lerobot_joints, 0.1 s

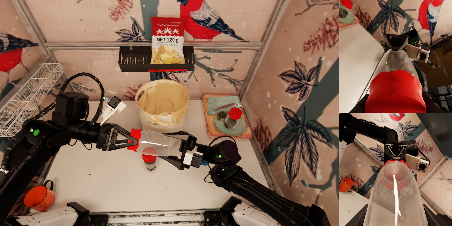R joints 38 52 30 46 -46 -27, 150 -39 377, 7 95 29, 69 -26 67, 66. L joints -28 65 85 -56 61 -16, 153 60 409, -6 -95 -31, -67 -19 72, 65. Camera -127 -40 841, 67 -3 -74, -3 -100 1
{"right_j1.pos": 37.6, "right_j2.pos": 51.8, "right_j3.pos": 30.1, "right_j4.pos": 46.2, "right_j5.pos": -45.6, "right_j6.pos": -27.4, "right_grip.pos": 70, "left_j1.pos": -27.6, "left_j2.pos": 65.4, "left_j3.pos": 85.4, "left_j4.pos": -56.0, "left_j5.pos": 61.0, "left_j6.pos": -16.2, "left_grip.pos": 69}

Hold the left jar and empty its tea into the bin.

{"right_j1.pos": 37.8, "right_j2.pos": 51.8, "right_j3.pos": 30.4, "right_j4.pos": 45.5, "right_j5.pos": -45.4, "right_j6.pos": -23.6, "right_grip.pos": 27, "left_j1.pos": -27.6, "left_j2.pos": 65.4, "left_j3.pos": 85.4, "left_j4.pos": -55.7, "left_j5.pos": 60.9, "left_j6.pos": -16.6, "left_grip.pos": 26}
